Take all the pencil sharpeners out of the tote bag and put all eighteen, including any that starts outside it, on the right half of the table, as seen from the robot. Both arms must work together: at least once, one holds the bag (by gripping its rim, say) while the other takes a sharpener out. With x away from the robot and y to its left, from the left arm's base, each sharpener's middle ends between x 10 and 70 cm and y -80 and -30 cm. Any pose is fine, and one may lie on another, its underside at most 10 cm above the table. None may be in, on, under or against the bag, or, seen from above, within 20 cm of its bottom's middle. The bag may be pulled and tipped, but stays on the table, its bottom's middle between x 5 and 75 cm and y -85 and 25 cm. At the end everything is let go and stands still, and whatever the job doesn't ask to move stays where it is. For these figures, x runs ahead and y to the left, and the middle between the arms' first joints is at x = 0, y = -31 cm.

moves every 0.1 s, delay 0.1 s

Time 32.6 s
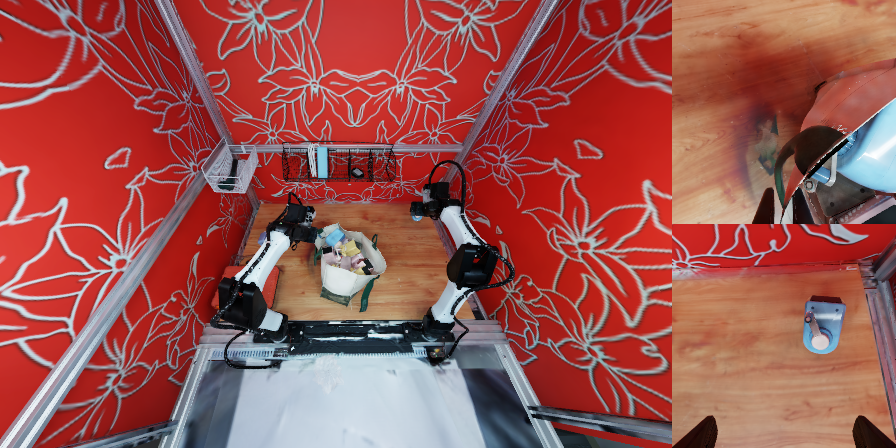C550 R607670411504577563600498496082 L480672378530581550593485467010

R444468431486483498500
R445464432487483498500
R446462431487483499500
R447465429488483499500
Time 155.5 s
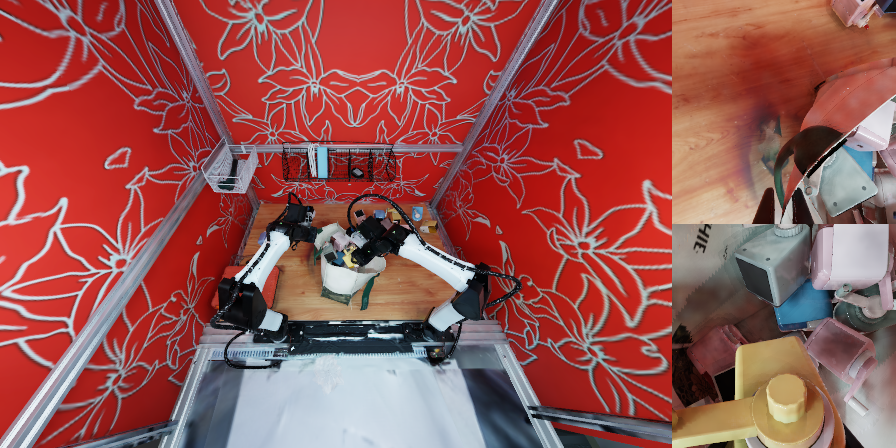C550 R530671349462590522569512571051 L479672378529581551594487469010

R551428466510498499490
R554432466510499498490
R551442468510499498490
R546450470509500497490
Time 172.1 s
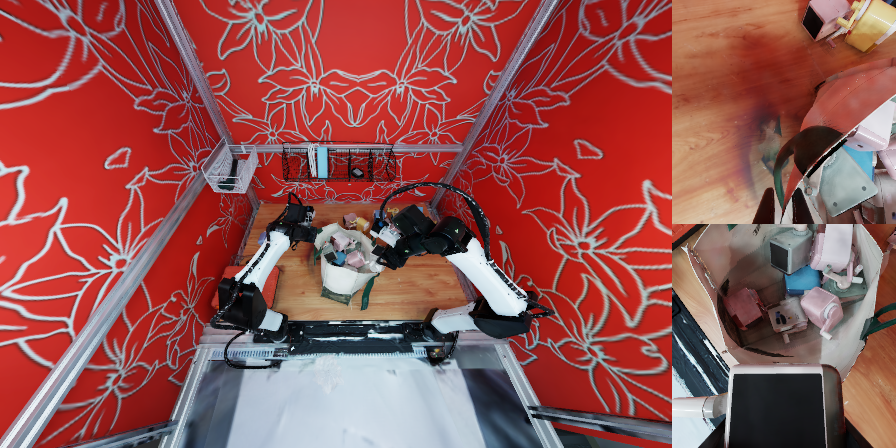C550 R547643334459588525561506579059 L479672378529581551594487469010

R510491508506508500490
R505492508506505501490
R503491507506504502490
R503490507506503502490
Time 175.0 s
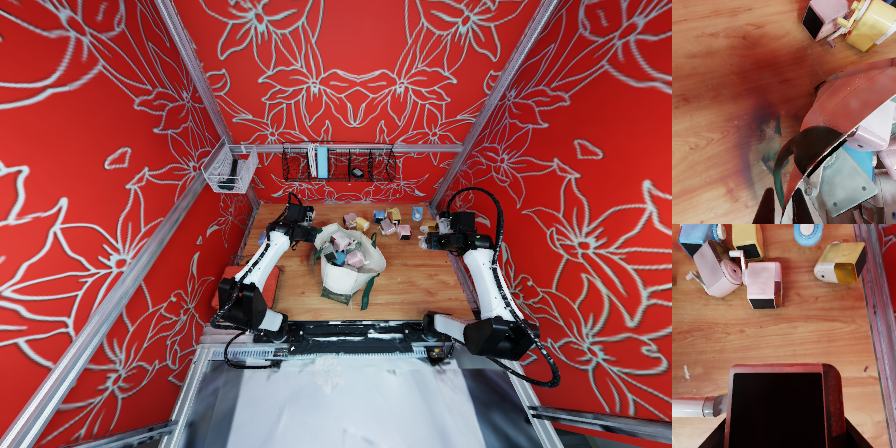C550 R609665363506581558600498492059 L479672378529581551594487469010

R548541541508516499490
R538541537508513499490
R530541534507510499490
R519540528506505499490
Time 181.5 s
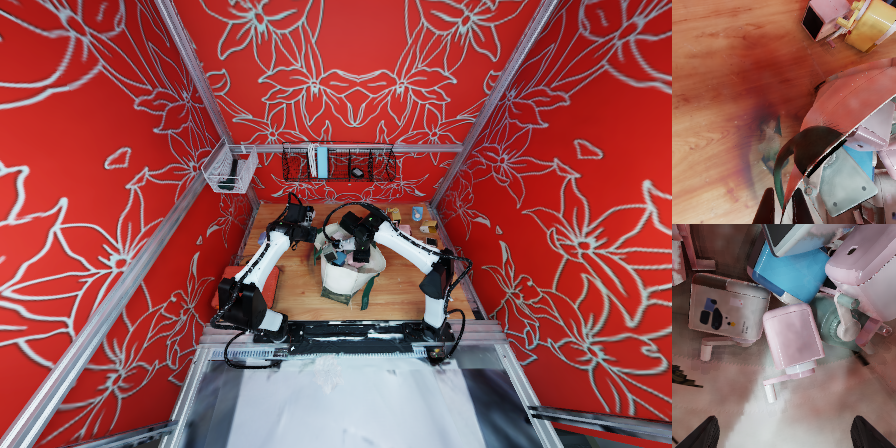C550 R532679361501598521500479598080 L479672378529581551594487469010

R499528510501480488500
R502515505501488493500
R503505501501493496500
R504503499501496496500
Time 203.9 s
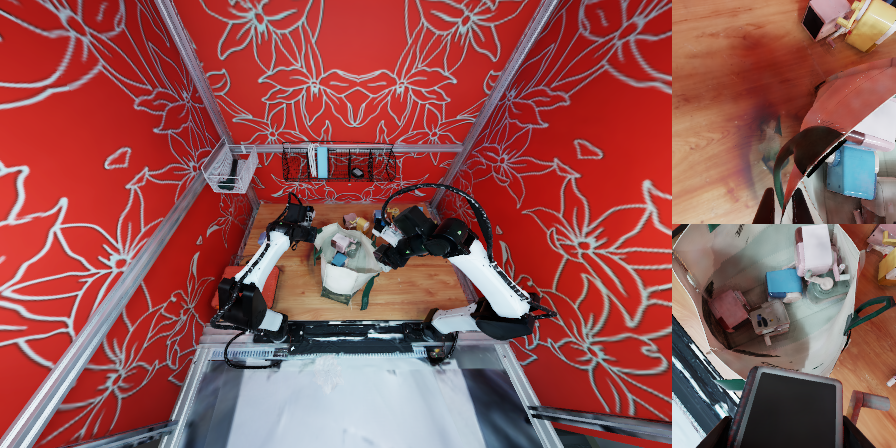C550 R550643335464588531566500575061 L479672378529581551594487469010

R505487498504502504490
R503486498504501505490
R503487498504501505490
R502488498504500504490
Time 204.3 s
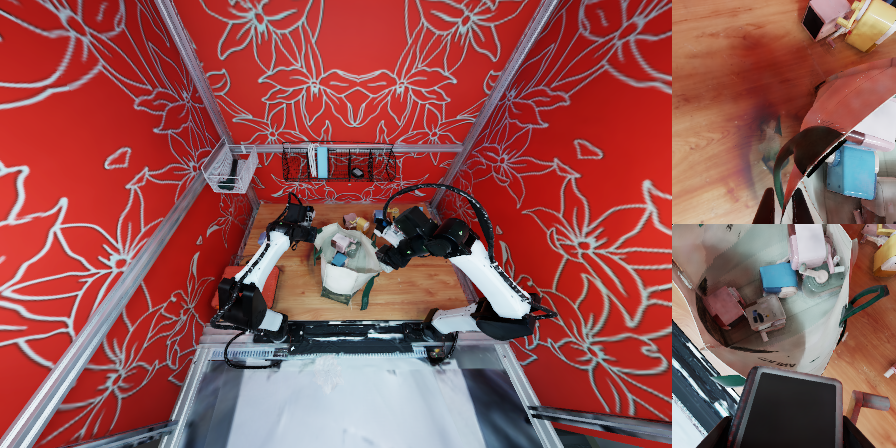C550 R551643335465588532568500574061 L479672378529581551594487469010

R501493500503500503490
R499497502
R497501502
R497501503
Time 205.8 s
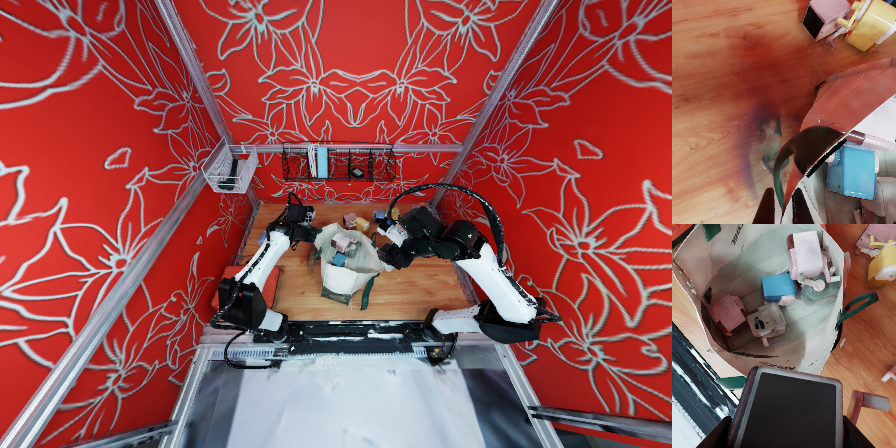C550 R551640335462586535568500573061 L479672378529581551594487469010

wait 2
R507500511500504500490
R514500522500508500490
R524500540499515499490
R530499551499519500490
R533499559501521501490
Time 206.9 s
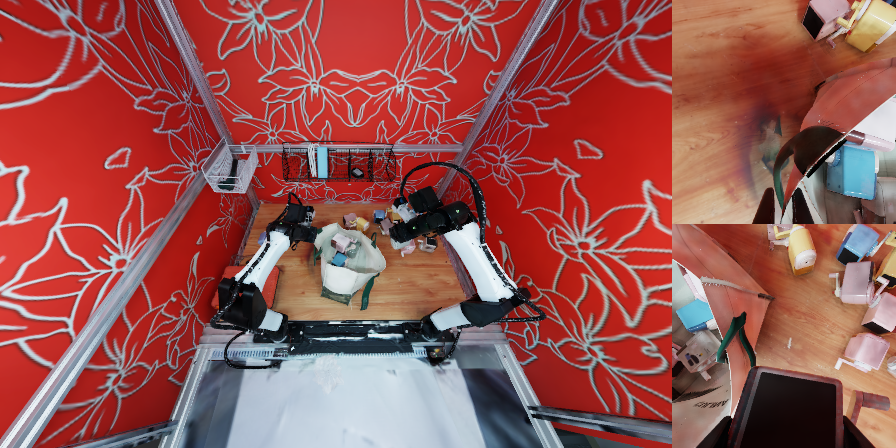C550 R568646361480587544591499543061 L479672378529581551594487469010

R521547545515513505490
R516548539520510507490
R512540540525509508490
R508530542526507508490
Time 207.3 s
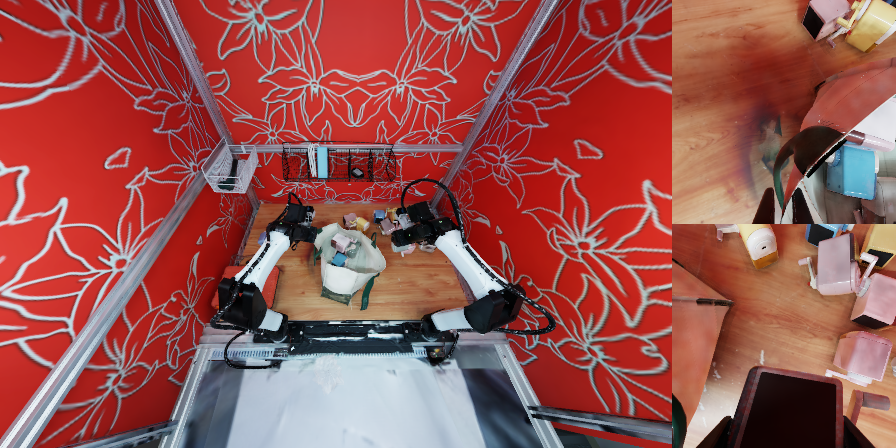C550 R576671370486586548595499530061 L479672378529581551594487469010

R505523542525506507490
R501517543522505506490
R500518541518504505490
R499518537514503504490
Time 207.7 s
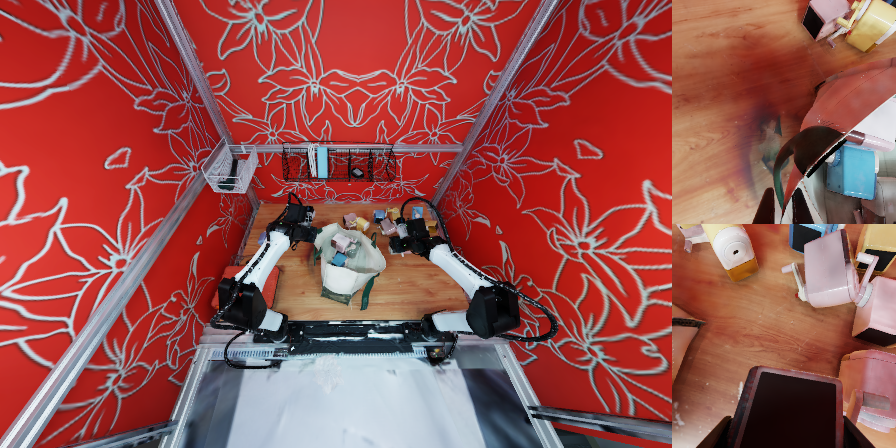C550 R577687377485579560597499526061 L479672378529581551594487469010

R499519531511503504490
R500513524509503503490
R500507521508502503490
R501505518507502503490
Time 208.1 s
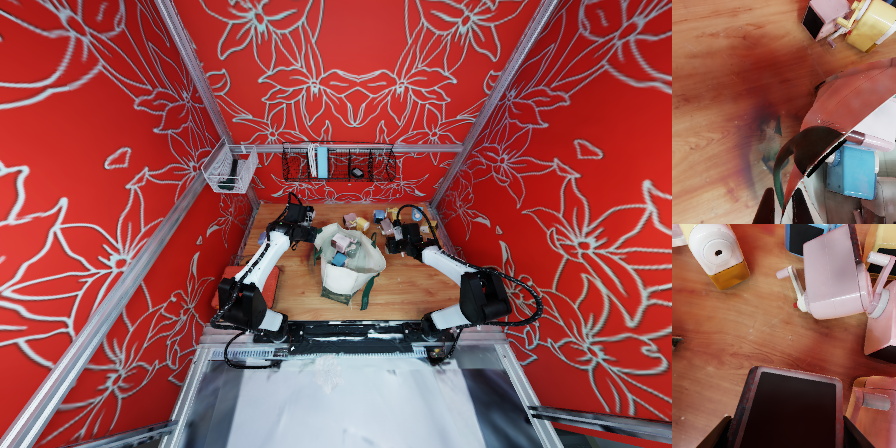C550 R576698383485575564597499525061 L479672378529581551594487469010

R502507515506502502490
R502511512505502502490
R502513511504502502490
R502507510504502502522
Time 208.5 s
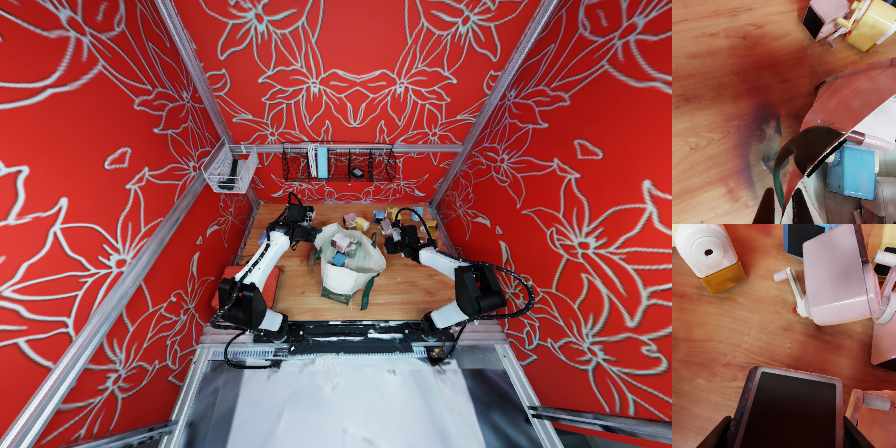C550 R576703385485574566597499524061 L479672378529581551594487469010

R502499510504502502522
R503497507503501501519
R504500503
R504502502
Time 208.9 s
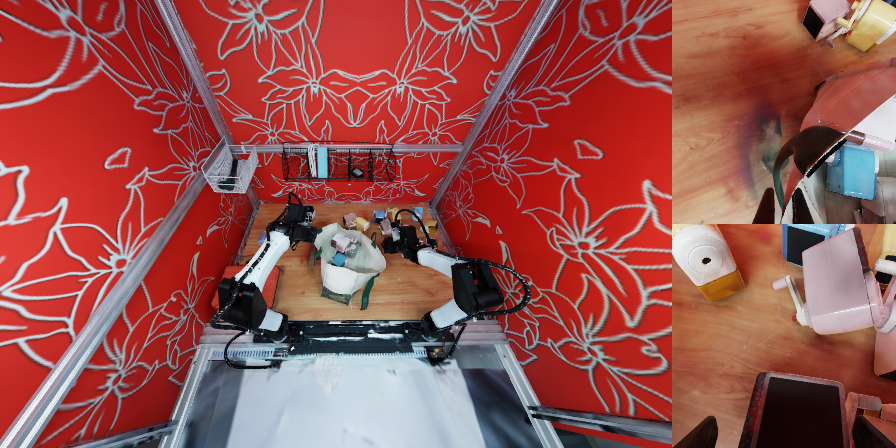C550 R576703387484571569597499524082 L479672378529581551594487469010

R504503500
R504492495
R504481490
R503464484
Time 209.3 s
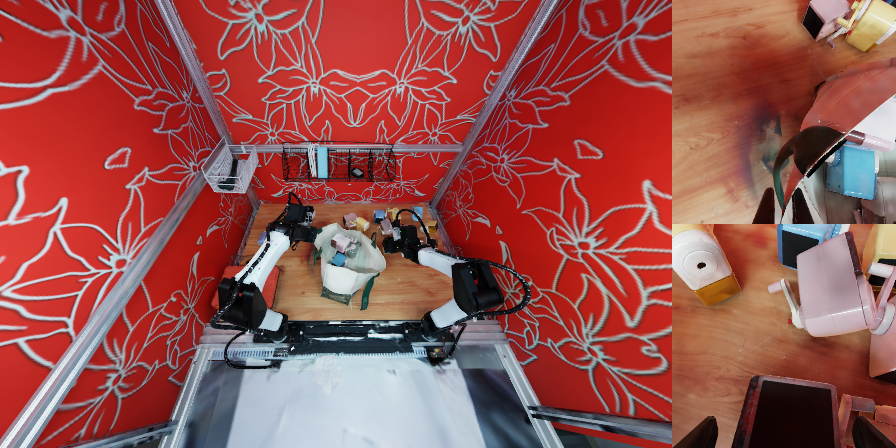C550 R577703388485571569597499523082 L479672378529581551594487469010

R503447482
R500430481498499500500
R497425479494498499500
R493427475486496497500
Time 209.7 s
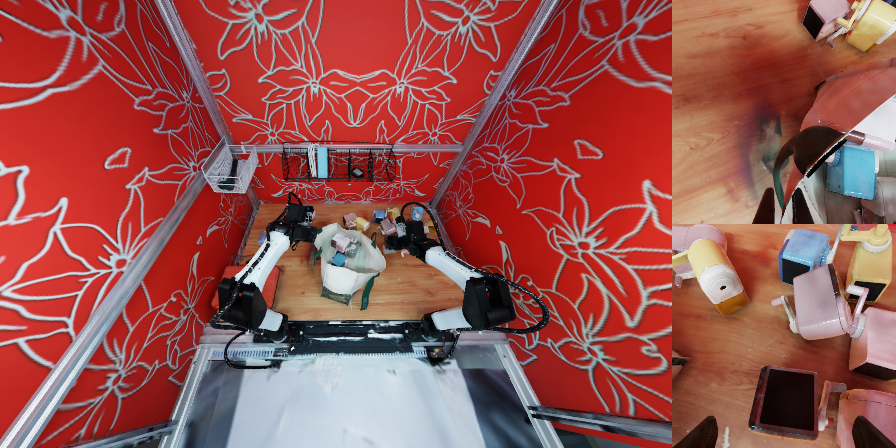C550 R578690385485570570597499523082 L479672378529581551594487469010

R490435468478495495500
R482444460471492493500
R477457453466490490500
R469475440467485489500
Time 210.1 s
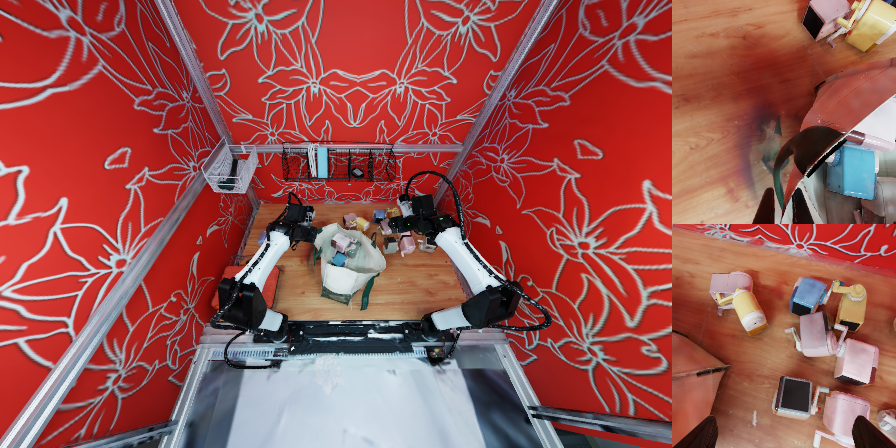C550 R573656384482574564596498528082 L479672378529581551594487469010

R464485429470482489500
R460495421477479491500
R457497424483477492500
R456501429488477494500
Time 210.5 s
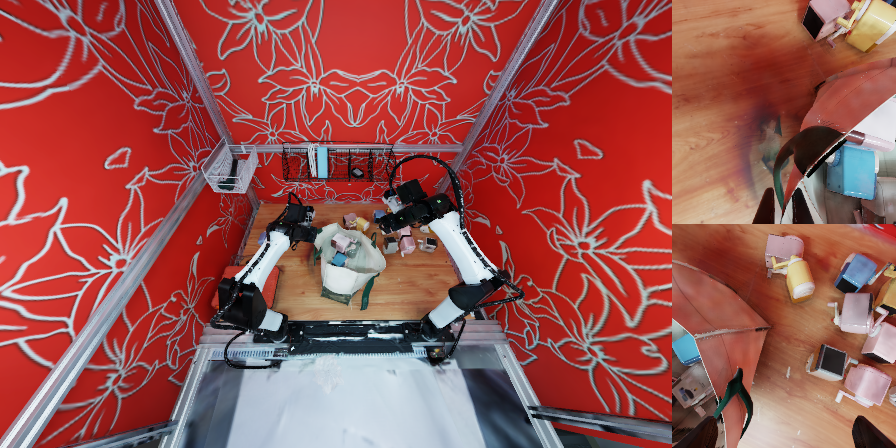C550 R558647370478587545588498547082 L479672378529581551594487469010

R456497435493477496500
R462495447496480498500
R469492456497484500500
R485492472498491500500
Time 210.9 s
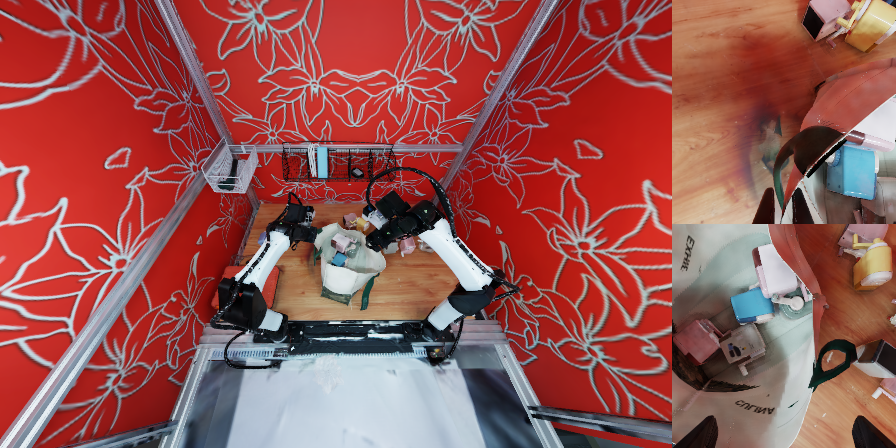C550 R542647353472590533573498568082 L479672378529581551594487469010

R496494482498496500500
R502498489497498499500
R503498490497499499500
R503498490
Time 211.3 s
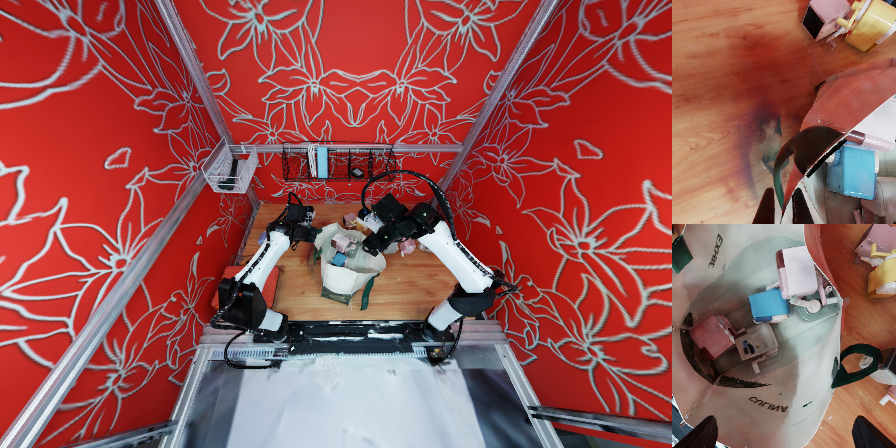C550 R539646349470590532570498572082 L479672378529581551594487469010

R502498491
R501499492
R500499493
R500500496
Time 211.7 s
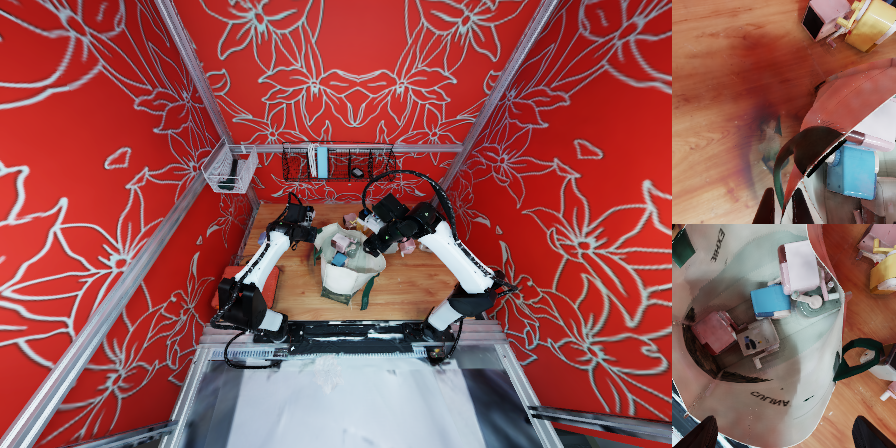C550 R540645348470591530569499572082 L479672378529581551594487469010

R500500498
hold
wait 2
R495508506504500500505
R491517511507500499505
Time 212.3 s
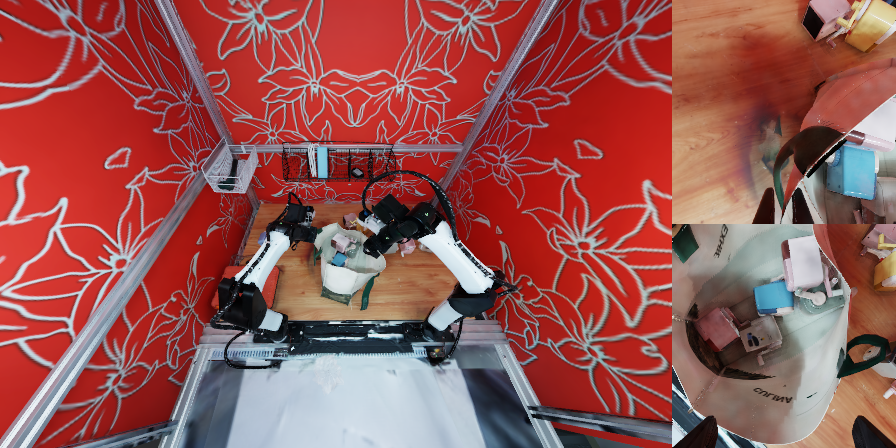C550 R540645347470591529569499572083 L479672378529581551594487469010

R484531519512500499500
R479536527518500500500
R474537535524502503500
R471535541528502506500
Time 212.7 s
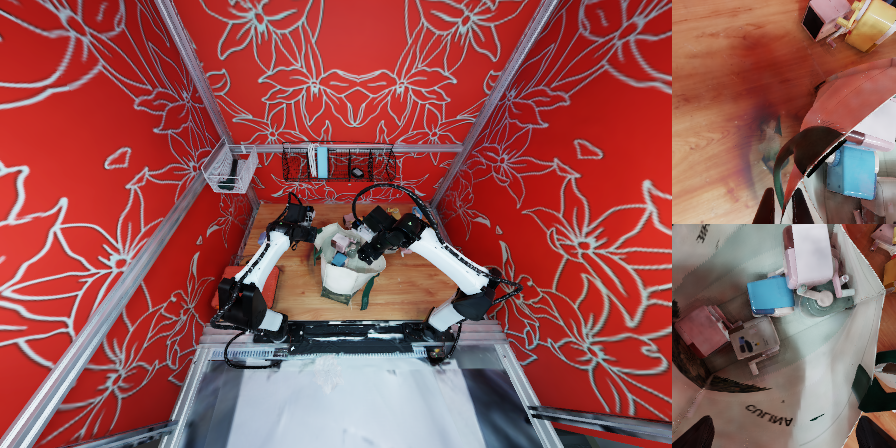C550 R537657348474592530567495574086 L479672378529581551594487469010

R469532546530503510500
R469529549531503513500
R470525551530502518500
R471522551529500521500
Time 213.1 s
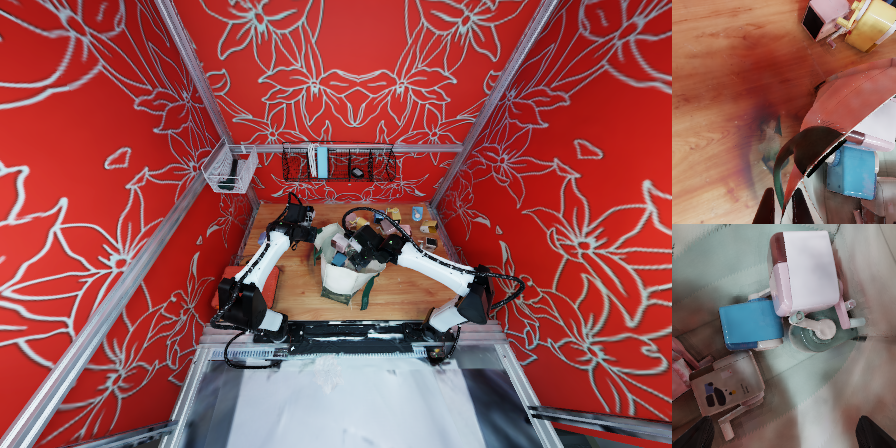C550 R530679357473584548568482571086 L479672378529581551594487469010

R475515549525497522500
R479509548522495522500
R483498537517495517500
R487491524513496512500
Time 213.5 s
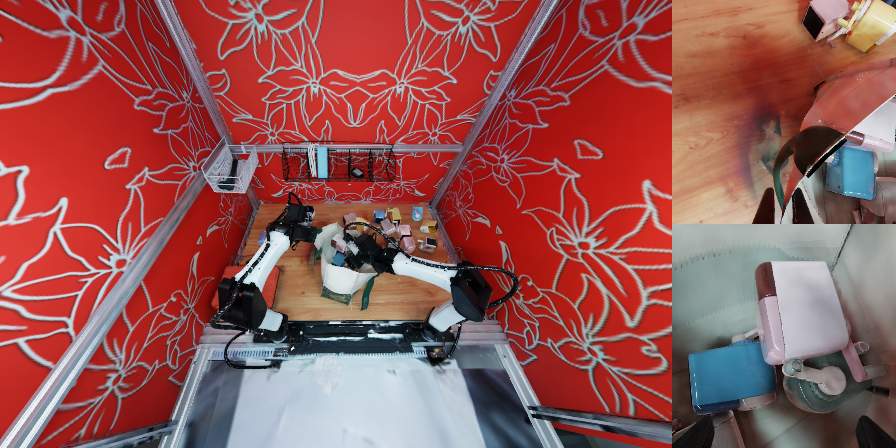C550 R524691367458569559569482570086 L479672378529581551594486469010

R495489517510499507500
R499492512507500504500
R502498508505500502500
R503500507504500500500
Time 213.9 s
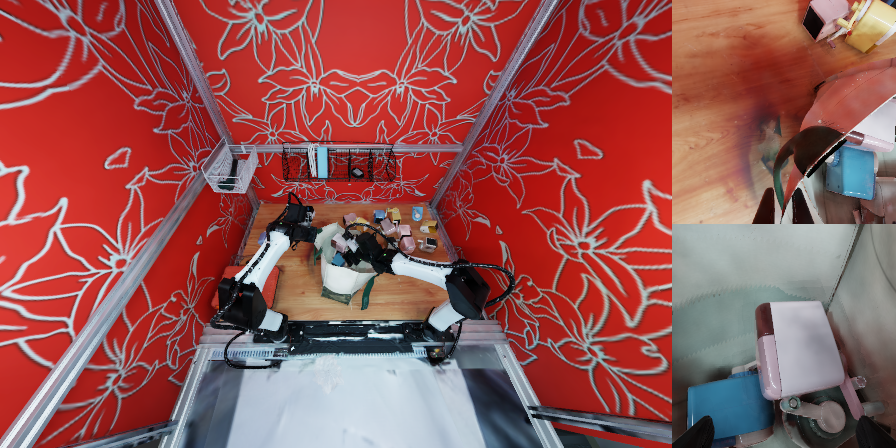C550 R521689370452561563569482570086 L479672378529581552594486469010

R504501506
R504500505
R504501505
R504501504
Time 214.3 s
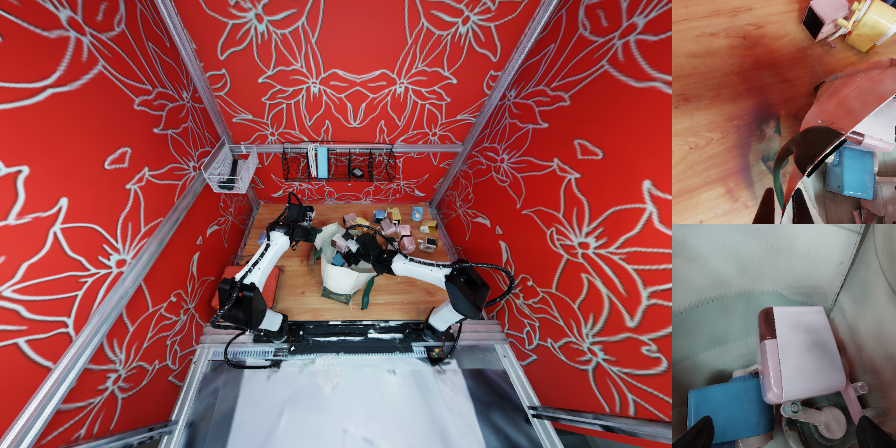C550 R520689371450559563568482571086 L479672378529581552594486469010

R504501504
R504501504
R504501504
R504501503
R506500505
R509499507
R506502509
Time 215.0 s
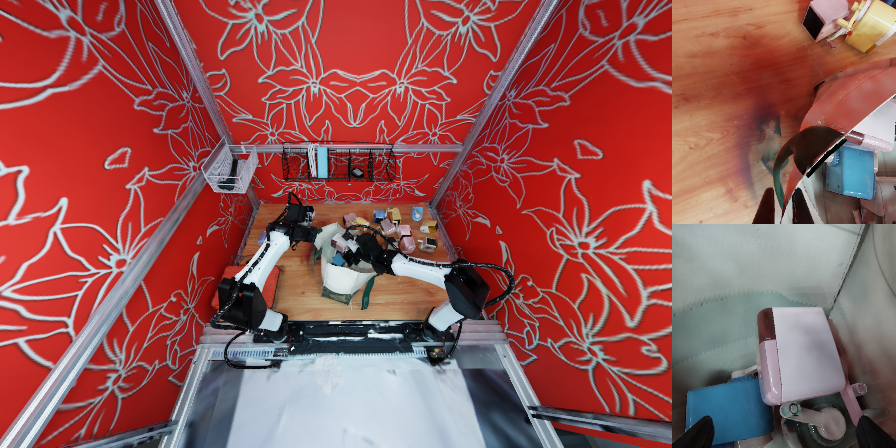C550 R520689371450559563568481571086 L479672378529581552594486469010

R504504511
R501508514
R498511517500503499500
R495512520499503499500
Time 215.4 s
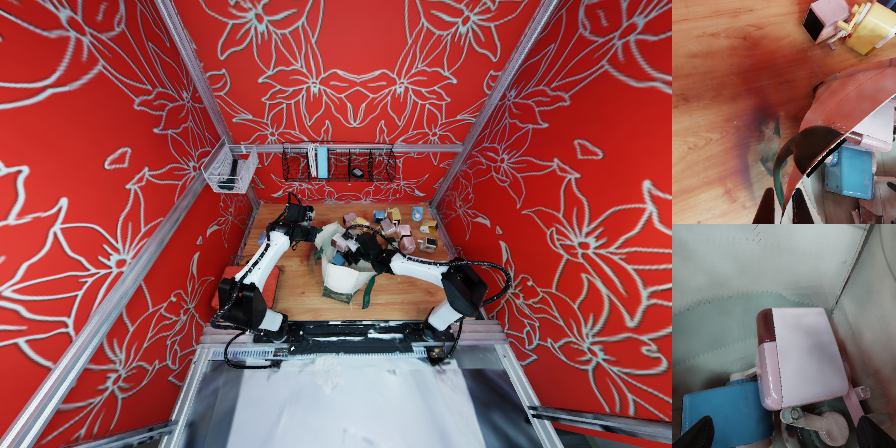C550 R520691373449559563567481572086 L479672379529580552594485470010

R492511523500503500500
R491508524501503500500
R490505523502503501500
R492498516502503502500
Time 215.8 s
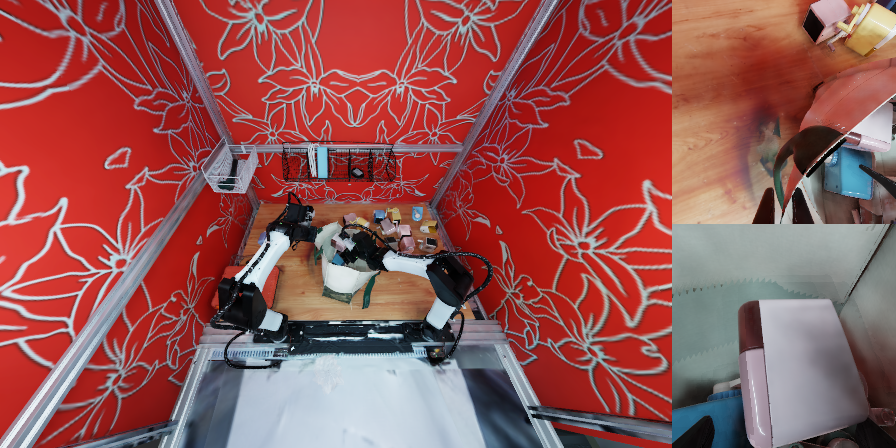C550 R518697377451561562567481572086 L479672379529580552594485470010

R493491510502502503500
R495489508502502503500
R495489507502502503500
R495488507502502503500
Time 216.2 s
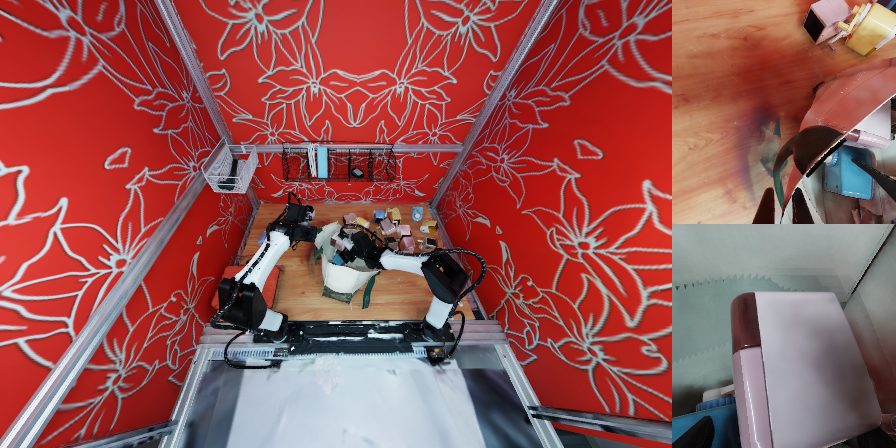C550 R517700380452562562567481571086 L479672379529580552594485470010

R495488507502502503500
R495489507502502503500
R495489507502502503500
R500482507502502503500
R504476507502502503500
R500477509502502503500
R496477512503502503500
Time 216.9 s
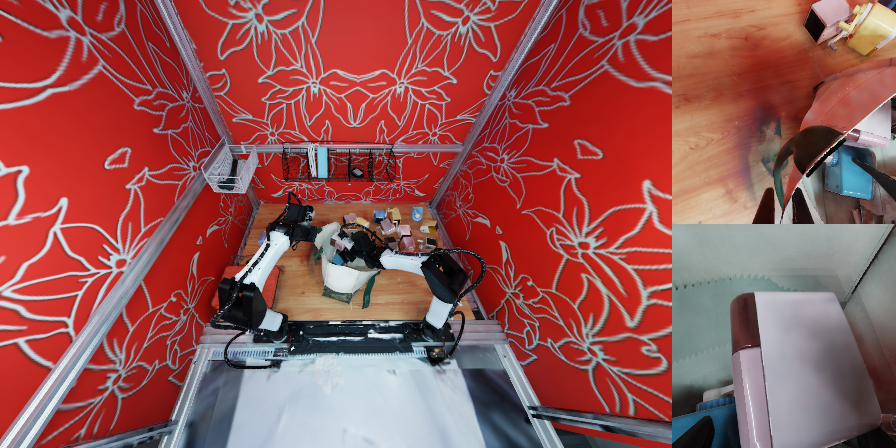C550 R517700380452562561567481572086 L479672379528580552594486470010

R492481515503502503500
R489484518504503503500
R490484517505503504500
R493484514505503504500 L502501498
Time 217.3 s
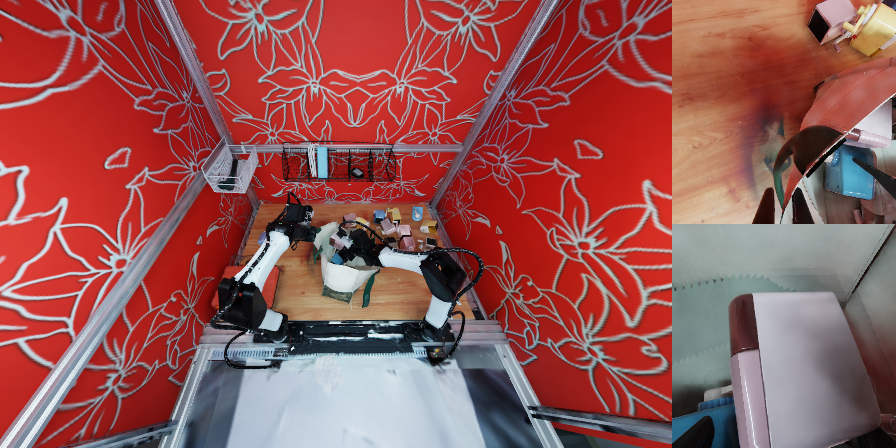C550 R516699381452564560566482573086 L478672379527581553595487472010

R496484511505503504500 L504500497500504500491
R496484511505503503500 L504501497500504500491
R496484511505503503500 L504500497500504500491
R496484511505503504500 L504501497499504500491
R497484511505503503500 L505501497499504500491
R497484511505503503500 L505500497500504500491
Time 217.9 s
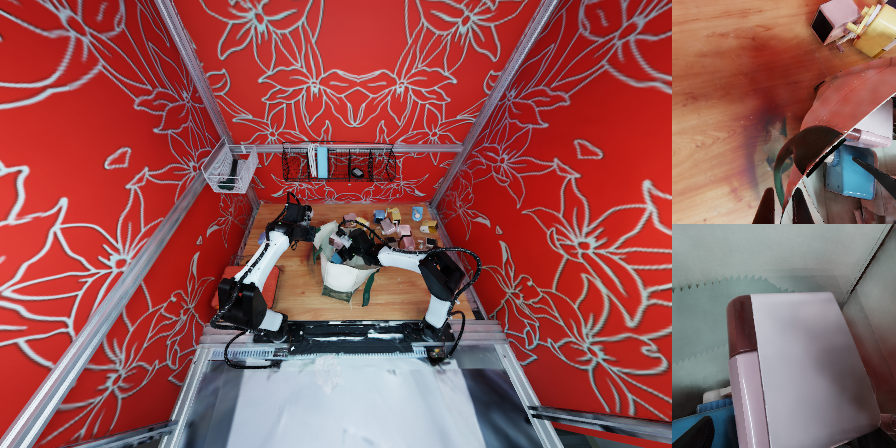C550 R515699381452564560566482573086 L478672379526581553595487473010

R496490505505503503490 L505501497500504500491
R496497500505503503490 L505501497499504500491
R493496496505502504489 L505501497499504500491
R490497491503501504494 L505500497500504500491
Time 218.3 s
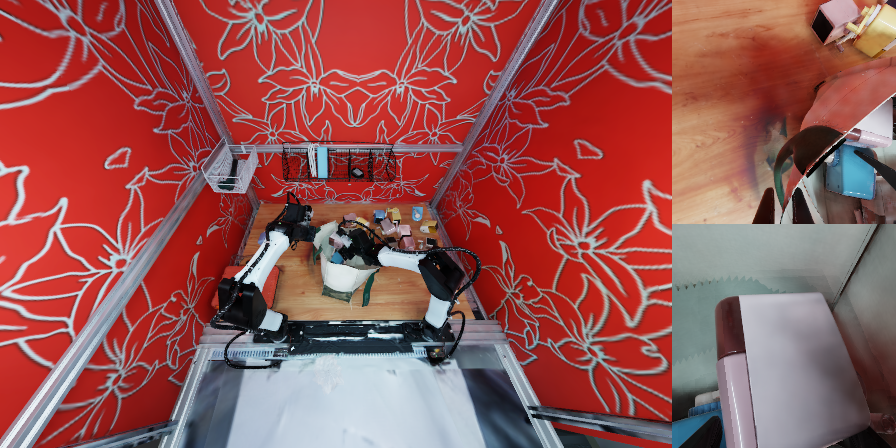C550 R516699382453563562568480571075 L478672379526581553595487473010

R489496487502500503495 L505501497500504500491
R488496482501499503500 L505501497499504500491
R490496481500499503500 L505500497499504500491
R493496481500498503500 L505500497500504500491
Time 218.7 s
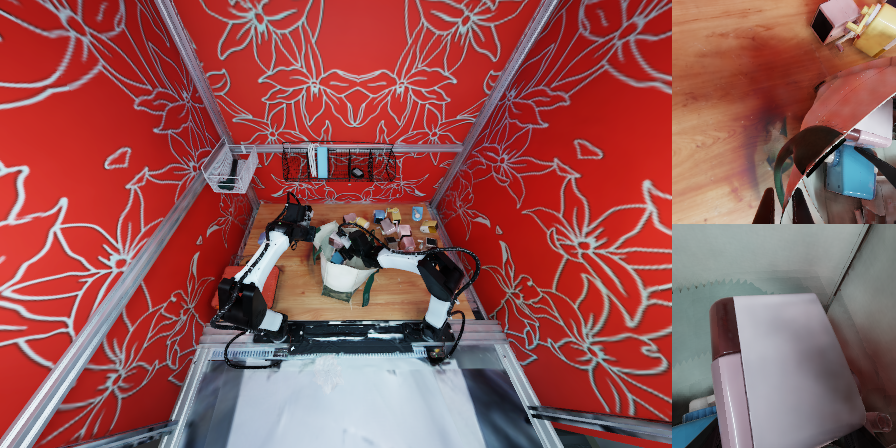C550 R516699382455560566570478568071 L477672379526581553595487472010

R498492478499497503514 L505500498500504499491
R503489475498497502514 L505500498499503499491
R507482472498497502515 L505500498
R509477472498497502508 L503500499
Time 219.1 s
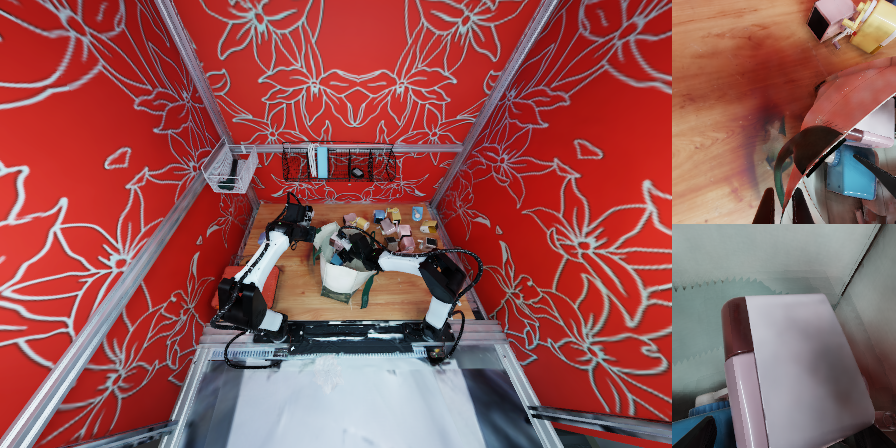C550 R516699380454559566570478568085 L478672379528581552594487469010

R508478474498498502500 L502500499
R509479479
R507484484 L497501501
R507490487 L496501501500497501491
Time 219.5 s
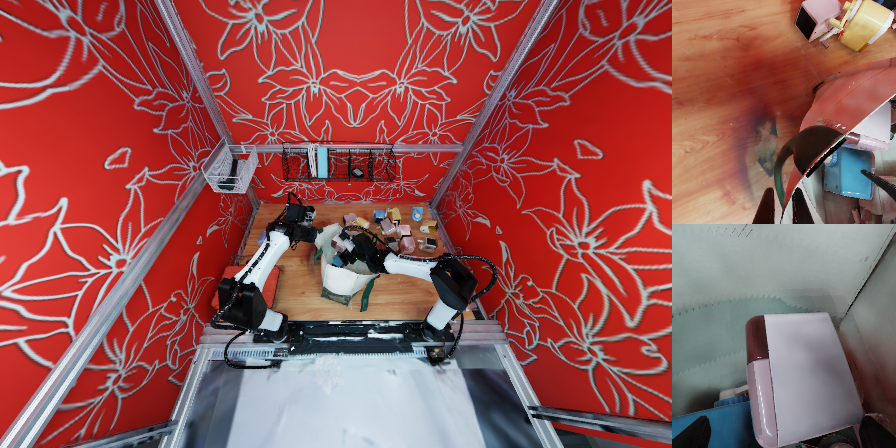C550 R517695375451559564569481570090 L480672378531580551593485466010

R507493490 L495501501499496501491
R506493490 L495501501499496501491
R506493490 L495501501500496501491
R506493490 L495501501499496501491
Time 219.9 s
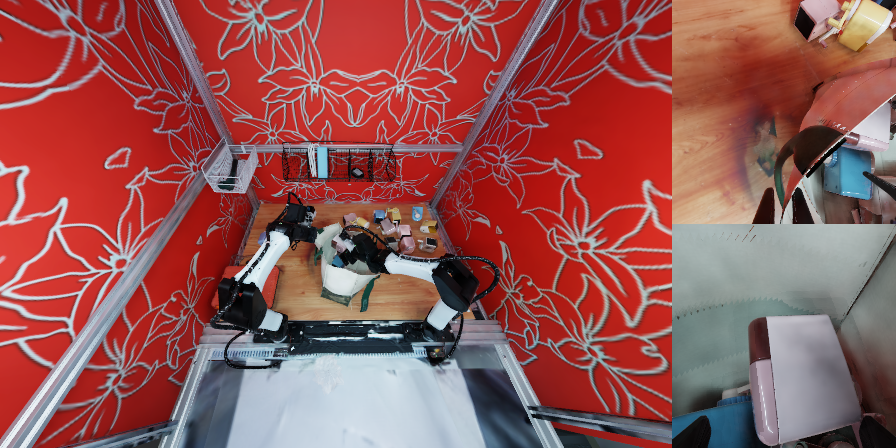C550 R517694374451559564569482570090 L480672378532580551593485466010

R506494492 L494501501499496501491
R505497493 L494501502499496501491
R504499495 L494501502499496501491
R504502497 L495501501500496501491
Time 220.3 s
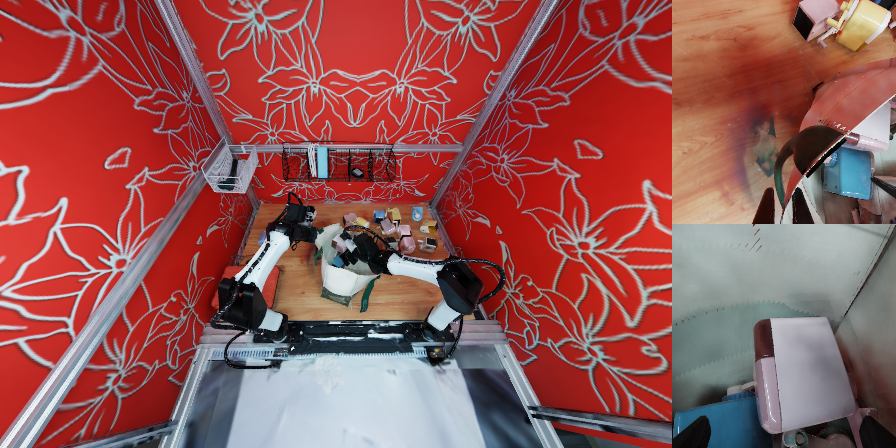C550 R518691373450558564569482570091 L481672378532580551593485465010

R502504498 L495501501500496501491
R502505498 L494501501499496501491
R502504499 L494501502499496501491
R502504499 L494501502499496501491
R500502509 L495501501500496501491
R499500518 L495501501499496502491
R496501526 L495501501499496502491
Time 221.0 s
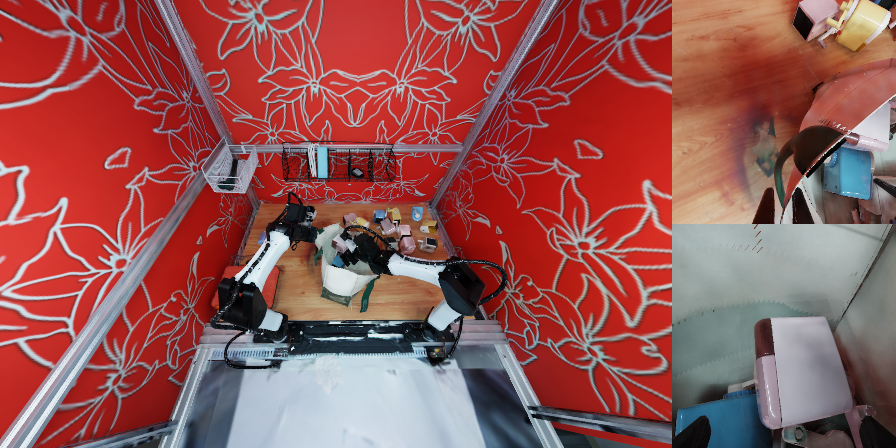C550 R519691372451559564569481570091 L481672378532580551593485465010

R493501533 L494501502499496501491
R492502533 L494501501500497502491
R493503528 L495502501
R495502522 L495502500
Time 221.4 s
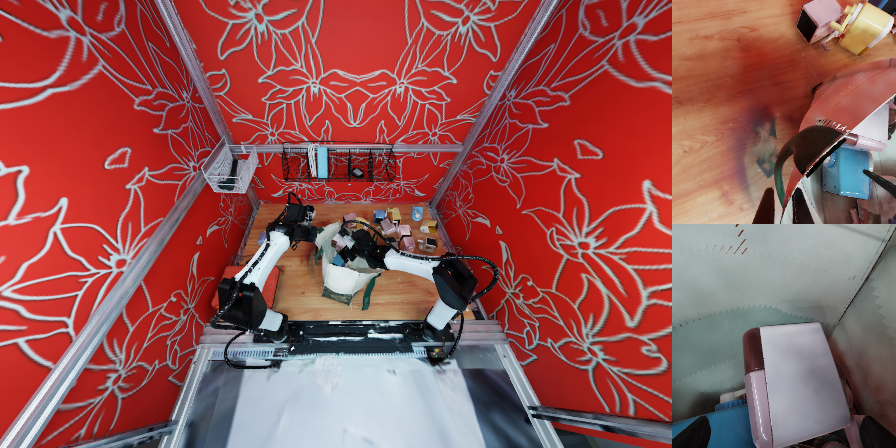C550 R517692377452561563569482570091 L480672378531580551593484468010

R497500519 L495502500
R497499517 L495502500
R497498517 L496502500
R497498517 L495502500
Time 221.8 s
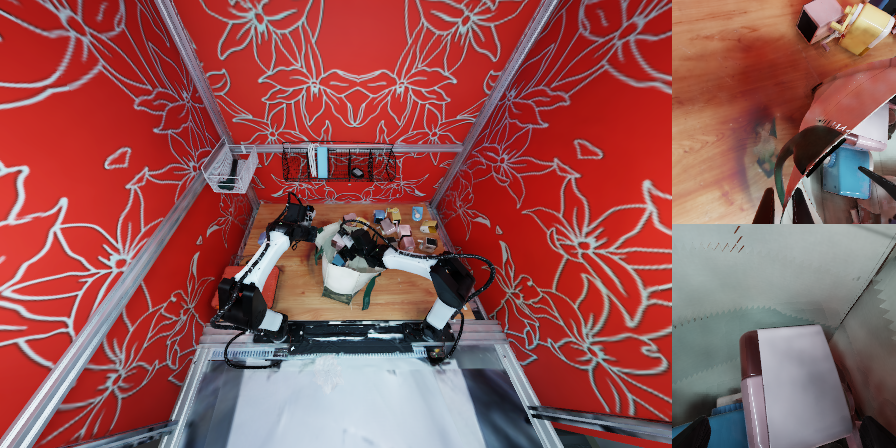C550 R517692378452561563569481570091 L480672379531580551593484468010

R497498517 L495502500
R497498517 L495502500
R497498517 L495502500
R495503519 L495502500
R492507521 L496502500
R489511522 L496502500
R487511522503500503500 L495502500
R487503520504500504500 L496502500
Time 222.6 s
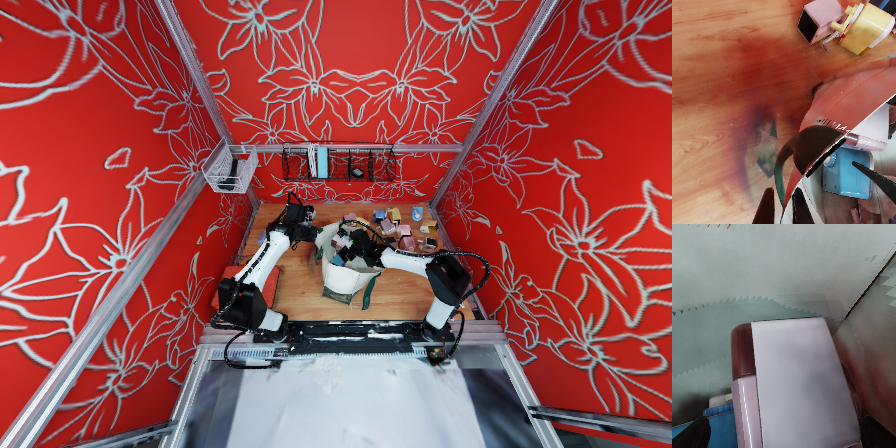C550 R517696379454563562568480570091 L480672379531580552594485468010

R486497517504499505500 L497502499
R487493515503499506500 L498502499
R487493515503499506500 L498502499
R487493515503499506500 L498501499
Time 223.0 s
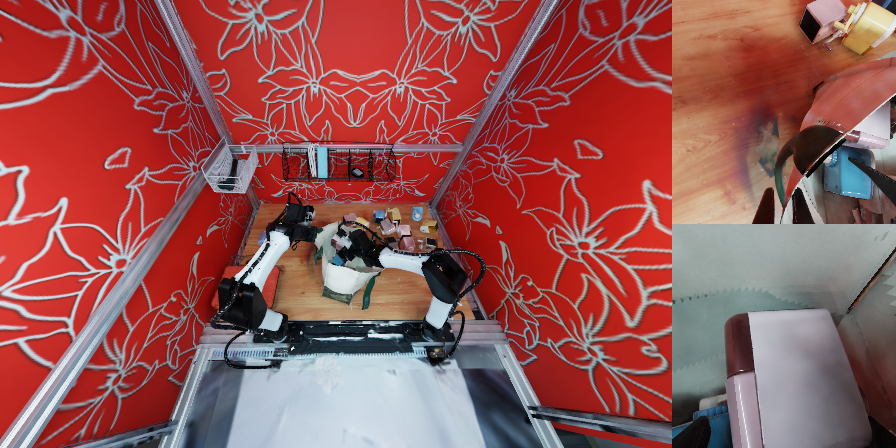C550 R517698380455564563568479570091 L480672379530580552594485468010

R487493515503499506500 L498501499
R489493513503499506500
R491493511503499505500
R491493511503499505500
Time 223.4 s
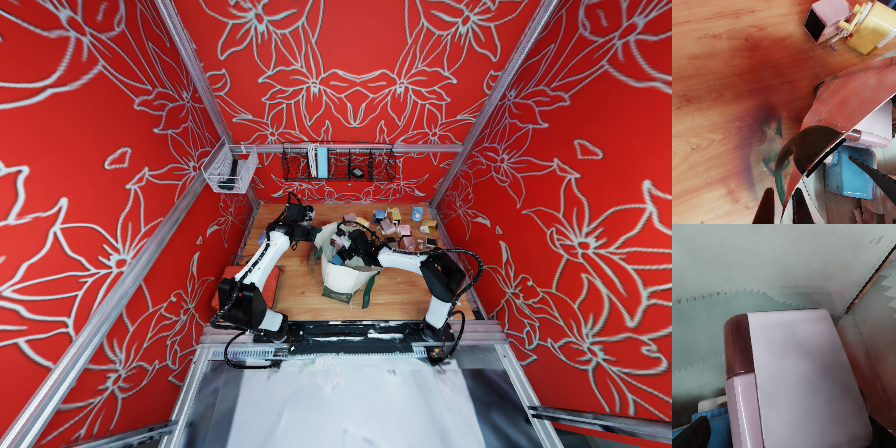C550 R516698381455563563568479570091 L479672379528580552594487470010

R491493511503499505460
R491493511503499505460
R488495507502498505460
R489495506502498505460
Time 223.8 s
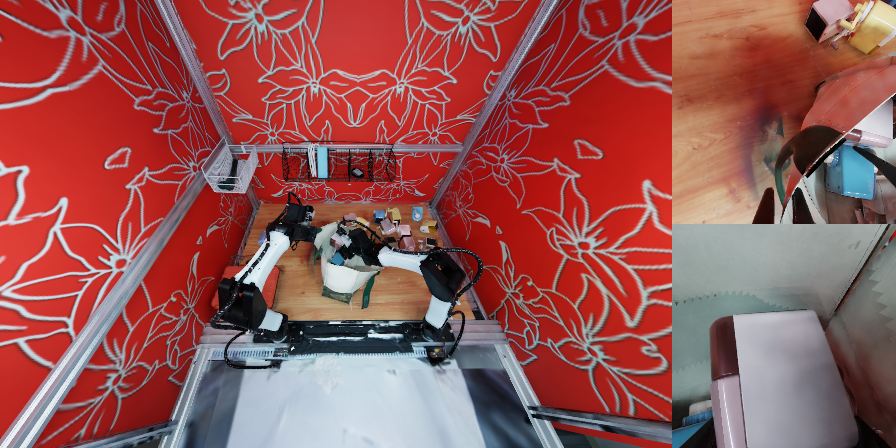C550 R516698382455563564569479569076 L479672379528581552594487470010

R490495506502498505460
R491495505502499504490 L502500499
R493495504501499504490 L503500498
R493495504501499504490 L503500498
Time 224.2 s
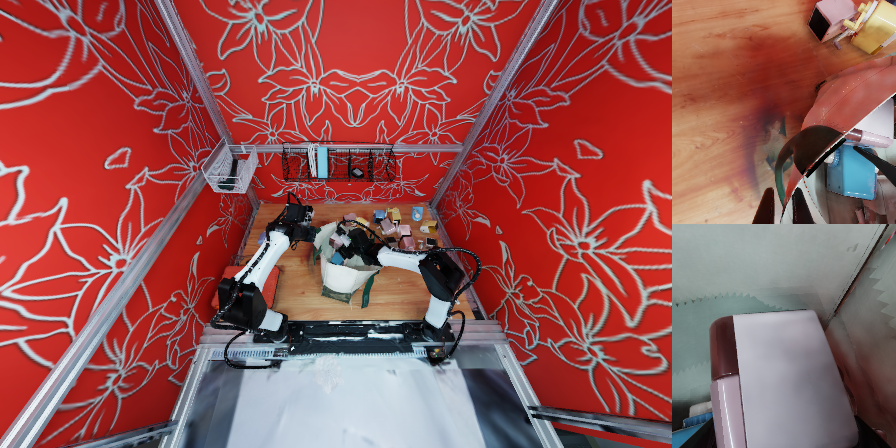C550 R515698383454562564569479570076 L478672379527581552595488470010

R493495504501499504490 L503500499
R493495504501499504490 L503500499
R493495504501499504490 L503500498
R493495504501499504490 L503500498
R493495504501499504490 L503500499
R496490493501501500490 L503500499
R500484481501503497490 L503500498
R505476468500504494490 L503500498
R510468456499505492490 L503500499
R515455445495503493490 L503500499
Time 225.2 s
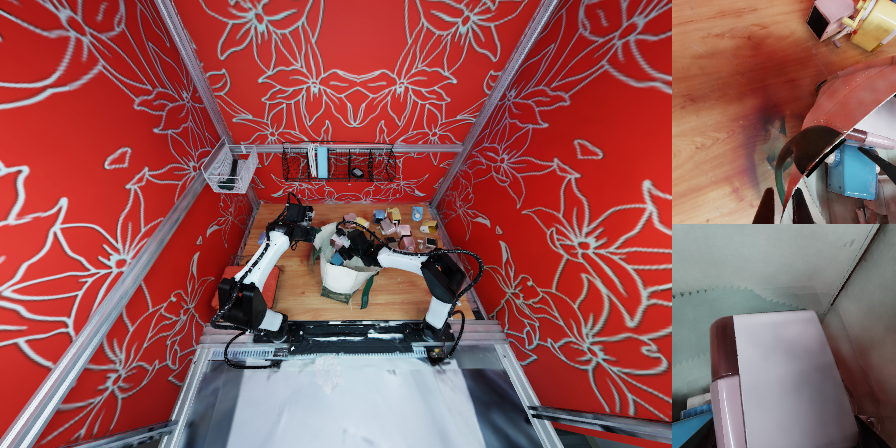C550 R517696380460564566570475567076 L478672379527581552594489468010

R520449438491501493490 L502499500499498497491
R528447438486499494490 L502499501499498497491
R534446439483498496490 L502499501499498497491
R540450438480497496490 L502499501499498497491
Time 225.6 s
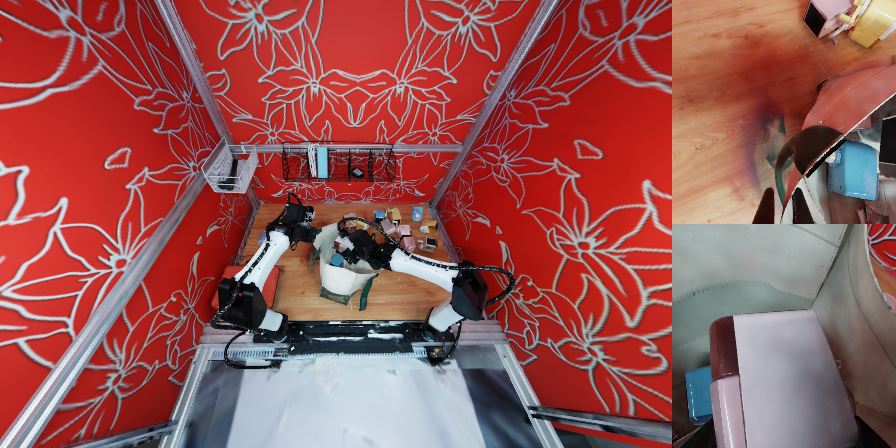C550 R523679366465569563570474567076 L478672378528581551594489467010

R545456436478496496490 L501499501499498497491
R548458436478496496490 L501499501499498498491
R551460436478496497490 L501499501499498498491
R554463434478497498490
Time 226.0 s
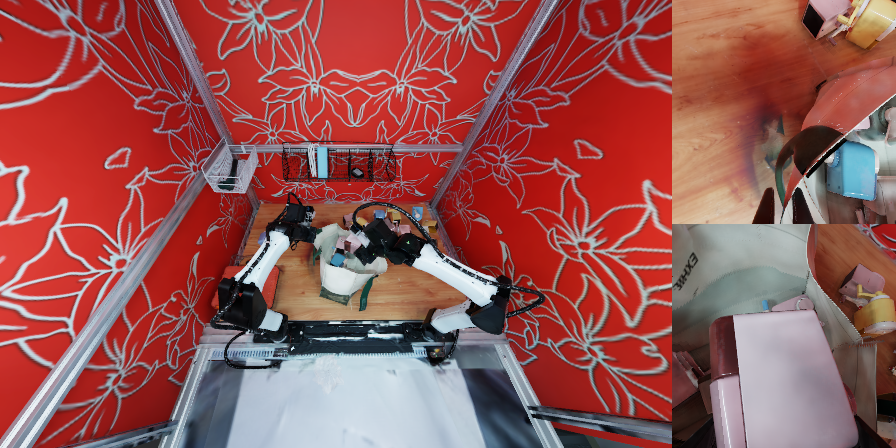C550 R534661354465577553569483570076 L479672378528581551594488467010

R553464434479497499490
R546469437482496500490
R540474442484496501490
R526488455486496500490
